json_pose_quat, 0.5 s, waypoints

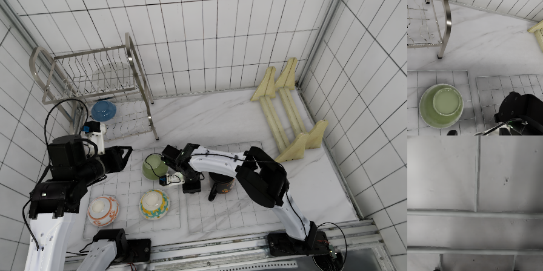R 228 61 13, 0 4 -100, 100 8 1, 53. L 243 247 278, 74 -35 -58, -11 -90 41, 30. Camera -100 0 864, 55 0 -83, -4 -100 -3
{"right": {"position": [0.228, 0.061, 0.013], "rotation": [0.013, -0.678, -0.734, -0.016], "gripper": 0.053}, "left": {"position": [0.243, 0.247, 0.278], "rotation": [0.216, 0.887, 0.037, 0.406], "gripper": 0.030}}

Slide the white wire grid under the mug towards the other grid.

{"right": {"position": [0.223, 0.060, 0.016], "rotation": [0.015, -0.680, -0.733, -0.012], "gripper": 0.067}, "left": {"rotation": [0.216, 0.888, 0.037, 0.405]}}
